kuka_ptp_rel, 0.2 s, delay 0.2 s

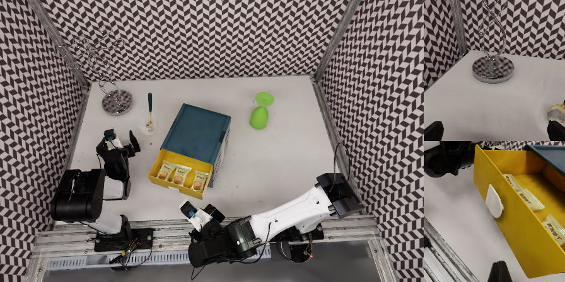R joints 107 83 57 -29 60 36, 50 50 189, 74 52 -43, 65 -73 23, 0. L joints -2 88 11 68 -14 -3, 361 338 114, 96 23 -16, 23 -97 1, 94. Camera -165 7 971, 50 -3 -87, -5 -100 0

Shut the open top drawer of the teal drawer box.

R: PTP_REL {A1 -3.33, A2 -0.37, A3 -0.50, A4 -0.39, A5 0.82, A6 1.10}
R: GRIP(0.6)
